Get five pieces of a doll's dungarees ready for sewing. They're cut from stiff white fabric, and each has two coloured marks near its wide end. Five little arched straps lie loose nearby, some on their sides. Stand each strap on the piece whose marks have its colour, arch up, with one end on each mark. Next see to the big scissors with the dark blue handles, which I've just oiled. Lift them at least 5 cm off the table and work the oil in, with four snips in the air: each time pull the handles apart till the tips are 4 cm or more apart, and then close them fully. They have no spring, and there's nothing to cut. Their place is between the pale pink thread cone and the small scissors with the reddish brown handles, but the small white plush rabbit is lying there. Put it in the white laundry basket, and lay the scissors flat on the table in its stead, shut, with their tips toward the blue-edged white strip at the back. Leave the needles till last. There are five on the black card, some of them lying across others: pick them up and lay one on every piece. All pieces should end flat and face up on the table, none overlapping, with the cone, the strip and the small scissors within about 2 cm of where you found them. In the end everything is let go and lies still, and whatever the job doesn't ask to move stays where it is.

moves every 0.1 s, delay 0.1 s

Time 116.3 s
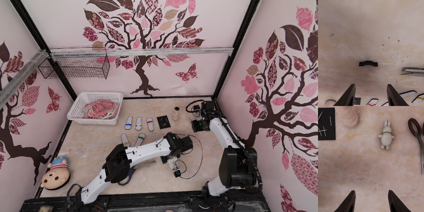C549 R558692375490591540597500524052 L513712335492597522407500464051

L505504499
L505502499
L506501498
L508500497
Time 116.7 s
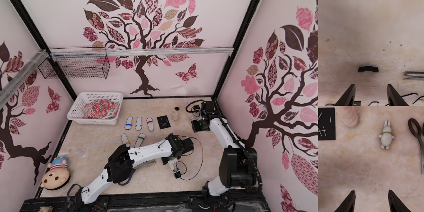C549 R558692375490591540597500524052 L513715334489597521407498464051

L509501498
L508500499
L507498501
L505496502
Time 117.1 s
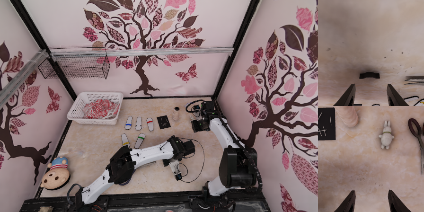C549 R558692375490591540597500524052 L515717333489597521406497465051

L504495503
L504495503
L504495503
L503495503
L503495502
L502497501
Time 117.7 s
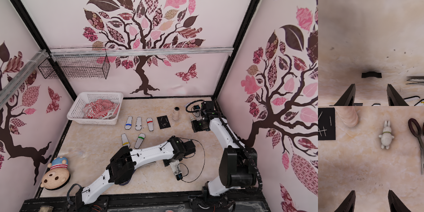C549 R558692375490591540597500524052 L516716334490597522406499465051

L501498501
hold
hold
hold
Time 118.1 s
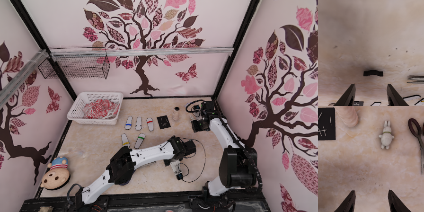C549 R558692375490591540597500524052 L516716334491597523406499465051

L497506501500499501500
L496511503
L495514503500498501500
L494516503
L495515502
L496514502
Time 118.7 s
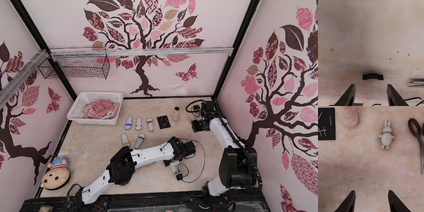C549 R558692375490591540597500524052 L516718334490597524407499464051

L496515502
L496515503
L496514503
L496511503
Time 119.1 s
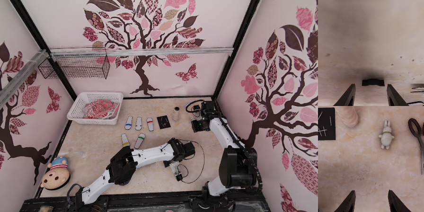C549 R558692375490591540597500524052 L516721334491597524407500464051

L495508502
L495507502
L494506502
L494506502
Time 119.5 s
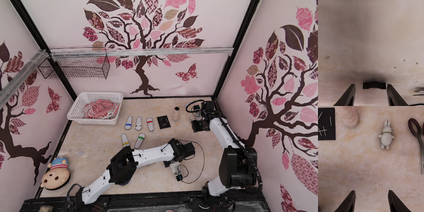C549 R558692375490591540597500524052 L516722334491597524407500464051

L495505502
L497503502
L498502501
hold
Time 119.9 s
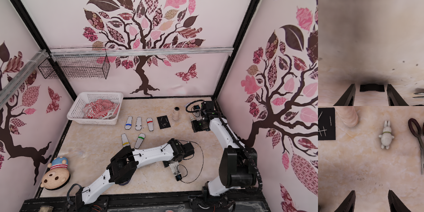C549 R558692375490591540597500524052 L515723335490597523407499463051

hold
hold
hold
L500500500500500500481
L500500500500500500481
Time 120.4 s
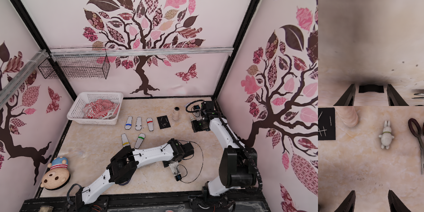C549 R558692375490591540597500524052 L515723334490597523407499463044

L500500500500500500488
hold
hold
hold
L500500500500500500506
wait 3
L502489501500500499500
L504478502501499497500
L504469502501495494500
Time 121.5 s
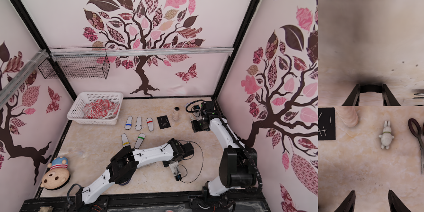C549 R558692375490591540597500524052 L515723334489597523407499463036

L503463502502491492500
L500458504503485488500
L499452506504481483500
L495449510505477480500
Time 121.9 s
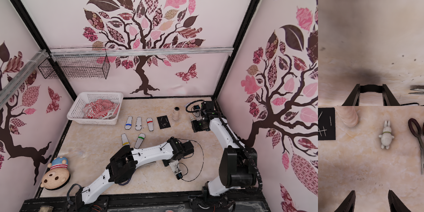C549 R558692375490591540597500524052 L514718336491597524411503454036

L493453513505476478500
L493463517504475478500
L493471518504476478500
L494476520505476477500
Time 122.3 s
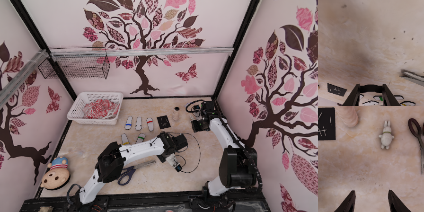C549 R558692375490591540597500524052 L507711340498596526426516435036

L495477520505476476500
L497476521506476475500
L499476523507476474500
L499477524507476474500
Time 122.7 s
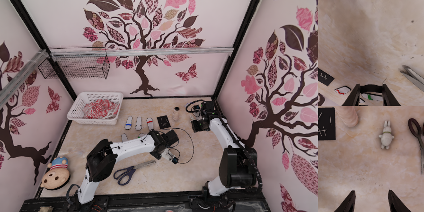C549 R558692375490591540597500524052 L500711346504595530447528420036

L499477524507476474500
L499476525508476474500
L499475526508476474500
L499475526509477474500
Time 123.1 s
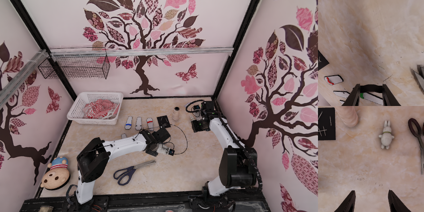C549 R558692375490591540597500524052 L494712352510593536472537411036

L499475527509477474500
L498475527509477474500
L498474528509476474500
L498473529510476474500
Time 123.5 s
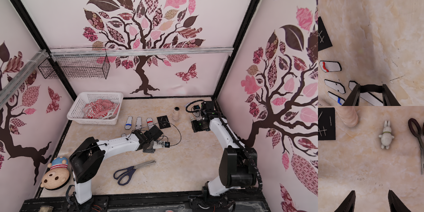C549 R558692375490591540597500524052 L489713358515589543500543410036

L498472529510476474500
L497472529511476475500
L496472530511476475500
L494471531511476475500
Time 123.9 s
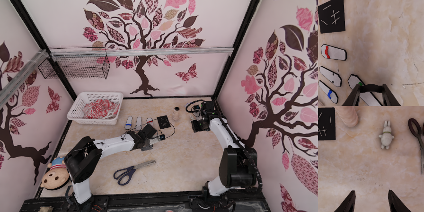C549 R558692375490591540597500524052 L484713363517585550528544415036

L493471532512475475500
L492470532512475476500
L493469532512475476500
L492469532513475476500
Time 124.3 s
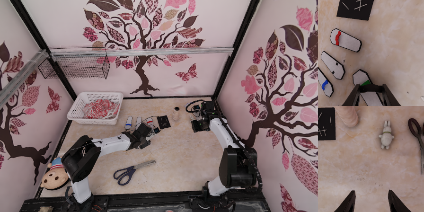C549 R558692375490591540597500524052 L478714370516581557554541426036

L491470532513475476500
L489471531513475477500
L489471531513475477500
L489473532512474477500
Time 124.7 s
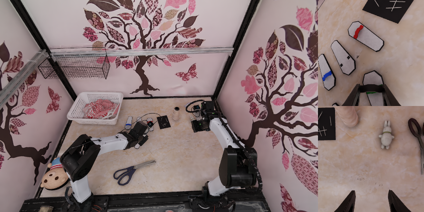C549 R558692375490591540597500524052 L473713377514575565576534444036

L488476532512474477500
L488483531511474478500
L487490530510474480500
L488497527508476482500
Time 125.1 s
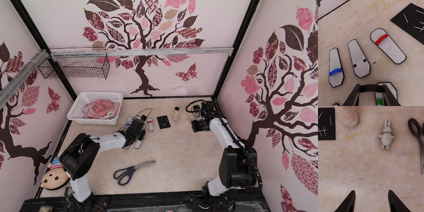C549 R558692375490591540597500524052 L468712384509569572592523467036

L491497525508478483500
L494493524509481484500
L499486521510487488500
L502484520510489489500
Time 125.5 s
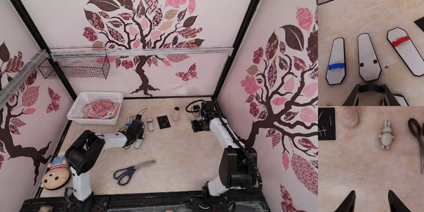C549 R558692375490591540597500524052 L463717387502569573598514484036

L504484519510490490500
L504487519509490490500
L504488519509490491500
L505486519509490491500
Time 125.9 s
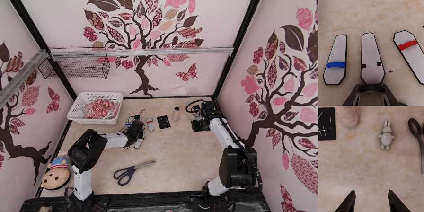C549 R558692375490591540597500524052 L463720388499568573599509492036

L505485520509490491500
L505483519509492492500
L506481516509494493500
L505480514509496495500
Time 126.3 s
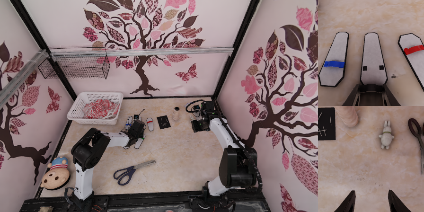C549 R558692375490591540597500524052 L462721390497567574600505499036

L506480514508497495500
L506481513508498496500
L506481513507498496500
L505483511507498497500
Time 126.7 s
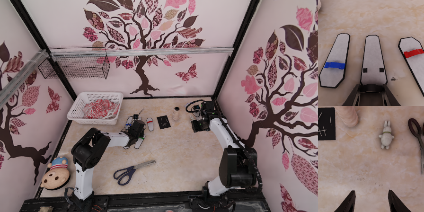C549 R558692375490591540597500524052 L463719391497565576600504501036

L504487508505499498500
L502493504
L501497501
L501498500
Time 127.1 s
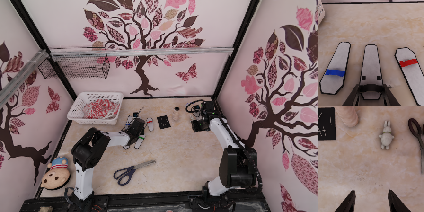C549 R558692375490591540597500524052 L464717394497562579600502502036

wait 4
L500500504
L500501508500499500500
L500502508
L498509506
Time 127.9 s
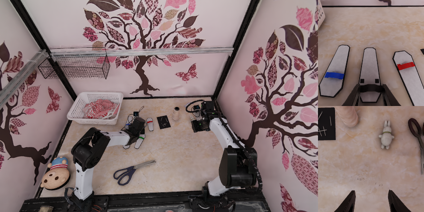C549 R558692375490591540597500524052 L465714396498560580600500502036

L494516504497499501500
L494518504497499501500
L495516506
L497514506
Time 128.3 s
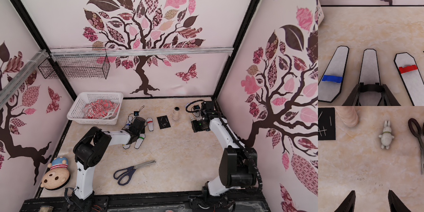C549 R558692375490591540597500524052 L464717397497561579600501503036

L498511505
L498510503
L499508502
L499507502
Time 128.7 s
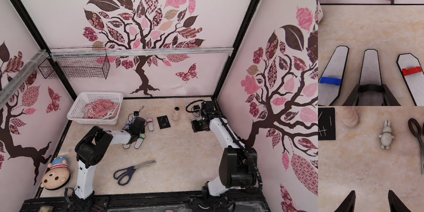C549 R558692375490591540597500524052 L464718398496561579600501504036

L499507501
L499508501
L499507500
L500505500
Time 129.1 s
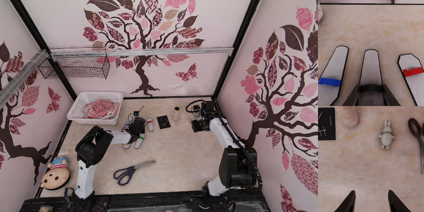C549 R558692375490591540597500524052 L463720398496562579600501504036

hold
hold
hold
hold
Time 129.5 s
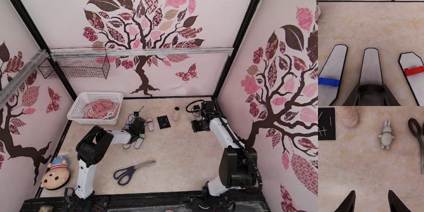C549 R558692375490591540597500524052 L464720398497562578600501503036

hold
L500502500
L500504500
L500504500
L499503499
hold
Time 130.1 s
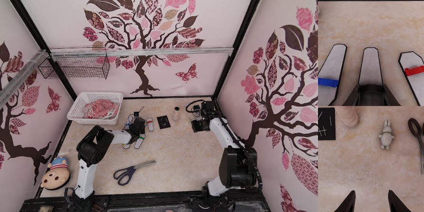C549 R558692375490591540597500524052 L464721398497562578600501503036

hold
hold
hold
hold
L499501499
L499501499
hold
L499501498
L499501499
L499501499
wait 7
L499501499500500501516
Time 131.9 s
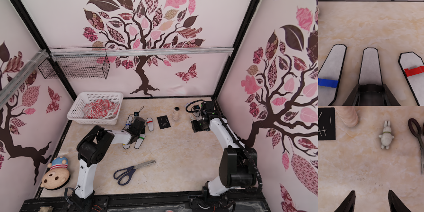C549 R558692375490591540597500524052 L464721398497562579600501503036

L500500499500500501516
L500500499500500501511
hold
hold
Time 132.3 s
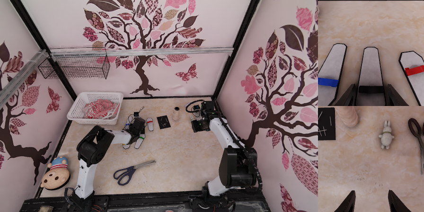C549 R558692375490591540597500524052 L464721398497562578600501503052

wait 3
L501488502501500499500
L503476505503501498500
L504471505502506499500
L505465506502510499500
L506463507502517499500
